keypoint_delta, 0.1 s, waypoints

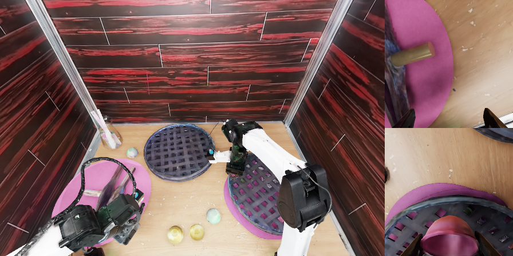R 153 668 406, -3 100 1, 27 -1 96, 58. L -248 673 217, 0 91 42, 83 23 -51, 75. Camera 796, -2 71 70, 100 3 0

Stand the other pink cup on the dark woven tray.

R534508510532498494531499485 L555501516524498472533509504
